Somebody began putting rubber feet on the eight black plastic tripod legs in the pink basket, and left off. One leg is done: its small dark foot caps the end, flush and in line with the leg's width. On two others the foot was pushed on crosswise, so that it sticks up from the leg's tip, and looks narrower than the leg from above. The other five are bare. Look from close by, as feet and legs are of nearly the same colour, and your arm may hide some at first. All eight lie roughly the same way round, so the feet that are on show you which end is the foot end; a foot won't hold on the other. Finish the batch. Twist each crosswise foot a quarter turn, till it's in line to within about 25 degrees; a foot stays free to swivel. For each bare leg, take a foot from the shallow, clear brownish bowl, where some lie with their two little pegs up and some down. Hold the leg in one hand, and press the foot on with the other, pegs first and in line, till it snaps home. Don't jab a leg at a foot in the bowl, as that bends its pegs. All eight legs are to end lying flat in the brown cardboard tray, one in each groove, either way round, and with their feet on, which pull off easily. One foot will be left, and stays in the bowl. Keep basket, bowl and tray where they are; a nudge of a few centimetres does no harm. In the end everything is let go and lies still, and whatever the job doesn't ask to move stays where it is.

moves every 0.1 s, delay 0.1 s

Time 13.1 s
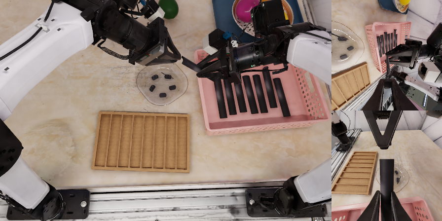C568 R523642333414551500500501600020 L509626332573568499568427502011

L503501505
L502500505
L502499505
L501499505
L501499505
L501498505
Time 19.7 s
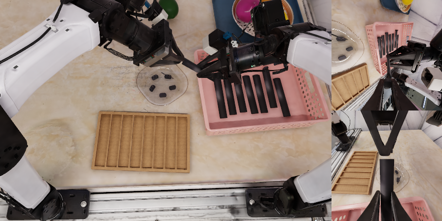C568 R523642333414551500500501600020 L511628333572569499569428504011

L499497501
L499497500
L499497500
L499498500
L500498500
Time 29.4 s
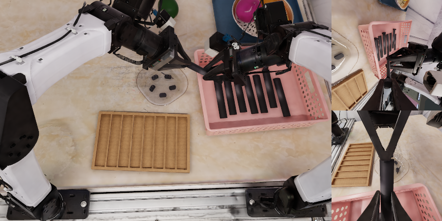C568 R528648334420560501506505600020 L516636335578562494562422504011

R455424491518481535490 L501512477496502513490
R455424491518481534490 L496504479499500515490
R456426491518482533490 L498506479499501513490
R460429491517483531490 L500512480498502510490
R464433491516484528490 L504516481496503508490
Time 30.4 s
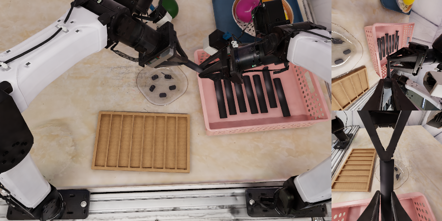C568 R525644334416554500502502600020 L513631334572569498569428504011

R468436491515485526490 L507520481495505505490
R468437491514486526490 L507521481495505505490
R468437491514486526490 L507521481495505505490
R473449493512488521490 L505515485497504504490
R478459495510491517490 L503510488498503503490
R480465496508493514490 L502506490499502503490
R483471496507494512490 L501503491500502503490
R486476497505495510490 L500501493500501502490
R488480497504496508490 L500499494
R489483497504496507490 L499497495501501502490
R491486497503497506490 L499496495
R492488497503497505490 L498495496502500501490
R493489497502498504490 L498495496
R493489497502498504490 L498495496
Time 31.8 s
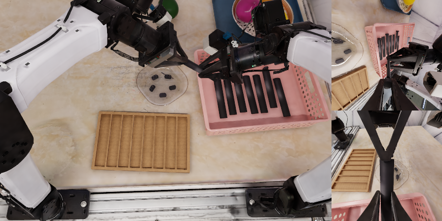C568 R525644334415553500502502600020 L513631334572569499569428505011

R493489497502498504490 L498495496
R492489497502498504490 L498495496502500501514
R492489497502498504490 L498495496501501501508
R493490498502498504490 L499496497501501500507
R497492499502499503490 L498498499
R501496501 L496498502
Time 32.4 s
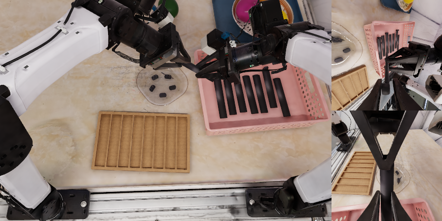C568 R522642333414551499499502600020 L514630332571570499570429503019

R502499501 L496498502
R503501501 L496499502
R504504501 L496498501
R504506501499501498490 L494496501
R504506500 L494495502
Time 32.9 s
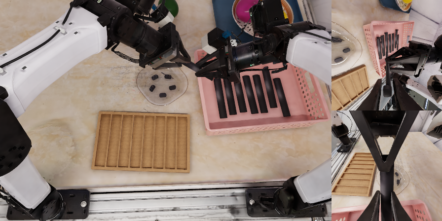C568 R522641333413549499499501600020 L514630332571570499570429502019

R504506500 L496495503
R504506500 L498495503
R503506500 L499495502
R503506500 L499495502
R503506500 L499495502
R503506500 L500495502
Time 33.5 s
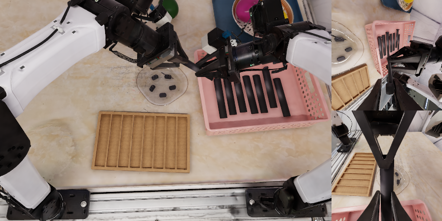C568 R522641333413549499499501600020 L513630332571571498571429502019

R503505500 L500495502
R503505500 L500496502
R502505499 L501498501
R500504499
R500504499 L502499500
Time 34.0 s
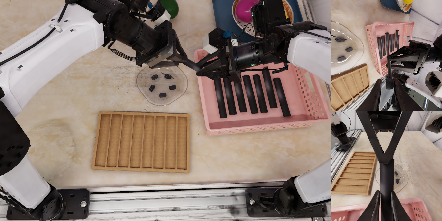C568 R523641333414550500500500600020 L512629333571570499570429503019

R500503499
R500503499
R499503499
R499502499
R499502499
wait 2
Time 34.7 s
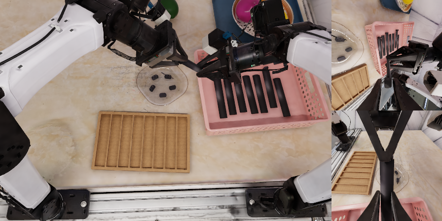C568 R523642333414551500500501600020 L512629333571570499570429503019

hold
hold
hold
L499499500500499500514
L497498500500499500514
L489491500500499500509
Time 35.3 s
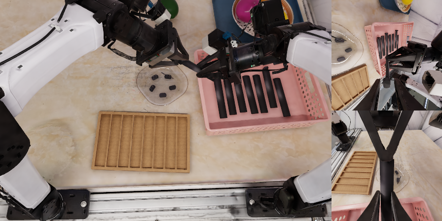C568 R523642333414551499500501600020 L512628333572570499570428502028

L481484500
L473484501503505502500
L470487501506510504500
L472503500511521508500
L475519497515530512500
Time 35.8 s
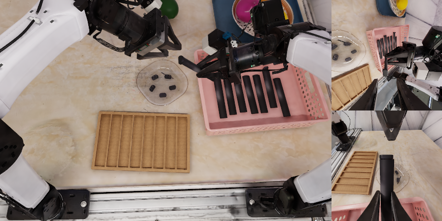C568 R523642333414551499500501600020 L506621335572570502570428495033

R500500496497506498490 L477533497518537516500
R499500492495513495490 L476545498519539519500
R498497485492525491490 L473548499520540520500
R494487484493533489490 L472544501521540520500
R494483487492541487490 L472541503522540519500
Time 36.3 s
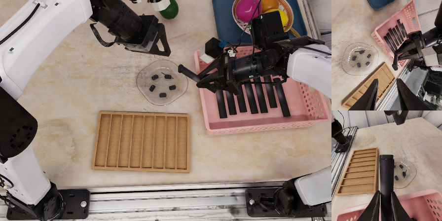C568 R523646326419558504513512598020 L500627336560580494567446448033

R496486493490546486490 L472540504522540519500
R498492495488550486490 L475537503518534517500
R501497494487553485490 L478533502513528515500
R501499486487554485490 L483527500507518512500
R502500479487556484490 L487525497501511510500
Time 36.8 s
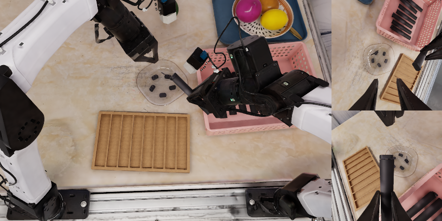C568 R518644314441576526558517580020 L494633338545589498545476414033

R501499476488556484490 L490523495497505508500
R500495477490557485490 L491523494495503507500
R501500478490558484490 L492522494494501507500
R503505476490558483490 L492522494494501507500
R504517476493549486490 L493520494494500506500
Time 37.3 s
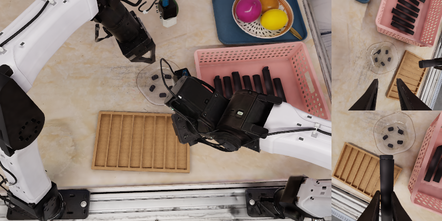C568 R512648298479593531594510533020 L492635339541591499540481410033

R505528477497540489490 L495513495496500504500
R508539483501527494490 L497505497
R504544490504517497490
R502539499505510500490
R494530506507505503490
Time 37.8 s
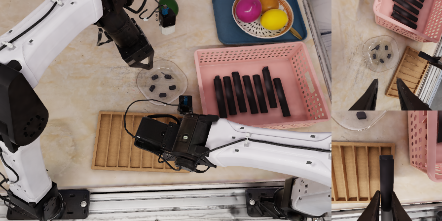C568 R514661288504596526600496498020 L490640337537593494540478411033

R490513510508503505490
R489503510508501505490
R491496510507501504490
R494496509506500502490
R496496508506500501490
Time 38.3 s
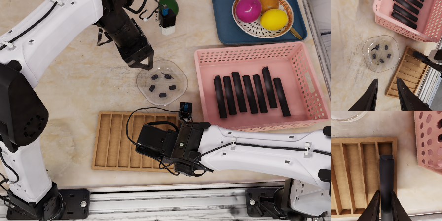C568 R513670288504596527600498493020 L490640337537593494540478411033

R497496507505500500490
R498496506505500500490
R498497504503500500490
R498498503
R498498501
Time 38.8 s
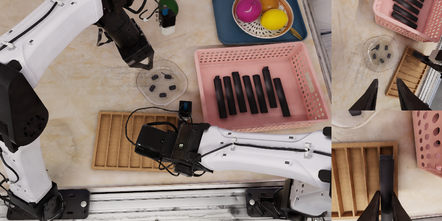C568 R513669289504595531600498493020 L490640337537593494540478411033

R498498501
R498499500
R498499500
hold
hold
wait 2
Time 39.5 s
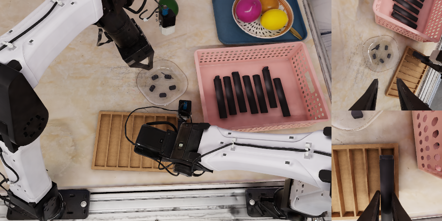C568 R512669290503595532600499493020 L490640337537593494540478411033

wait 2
R501503501
R502505503
R502507504500499500490
R504509505
R505511505500498499490
R507511505
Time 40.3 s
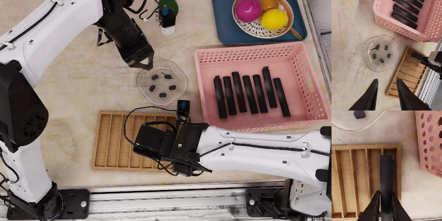C568 R511670290502595532600500493020 L490640337537593494540478411033

R507509504
R507506502
R507505501
R508505501
R506503501
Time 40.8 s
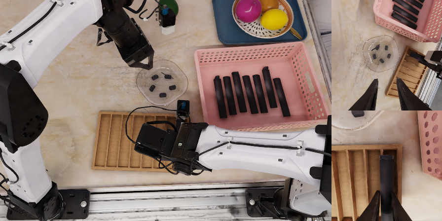C568 R512672291502595532600500494020 L490639337537593494540478411033

R503501501
hold
hold
hold
R501498501
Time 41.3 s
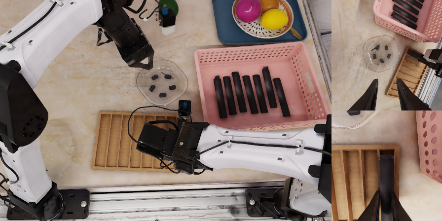C568 R513673291503595532600498495020 L490639337537593494540478411033

R502497502
R502497502
R501498501
R500497499
R500497499
R500497499
R500497499
R500497499
R499497499
R499498499
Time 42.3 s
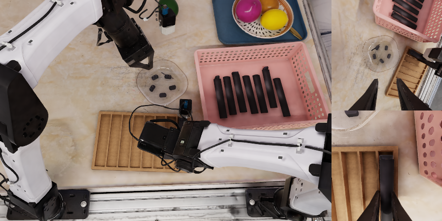C568 R514672292503595532600498495020 L491639337537593494540478411033

hold
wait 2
R500500500499500500514
R500500500499500500511
R500500500499500500510
hold
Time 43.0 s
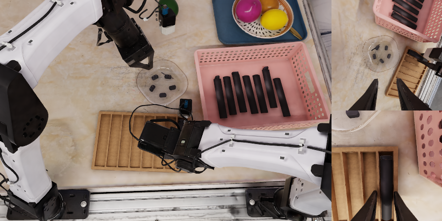C568 R514672292503595532600498495031 L491639337537593494540478411033

hold
hold
R499486500
R500472501
R504450504500498501500
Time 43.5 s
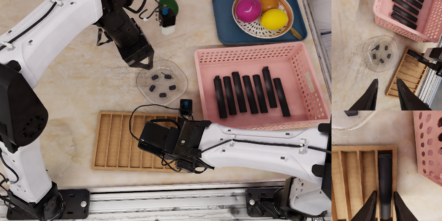C568 R514671291504595531600498495031 L491639337537593494540478411033

R509436506500496501500
R528441511500495499500
R543451513499494497500
R560474517497494494500
R565490520497493494500
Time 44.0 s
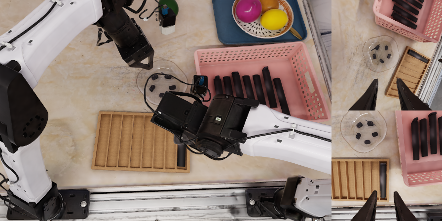C568 R521648297497594533600504496031 L491639337537593494540478411033

R567502521497492495500
R564506521497491496500
R559503523498490497500
R555502526499489499500
R554502527500488500500
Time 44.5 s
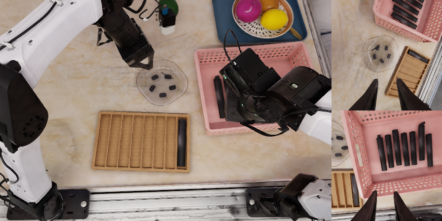C568 R550646308503595530600499495031 L491639337537593494540478411033

R553503529500487500500
R552502530501486501500 L505511496503506502485
R551501532501486501500 L510522492507512504485
R551500535502486501500 L517539488514521508491
R552498540503486501500 L525550486521529510500
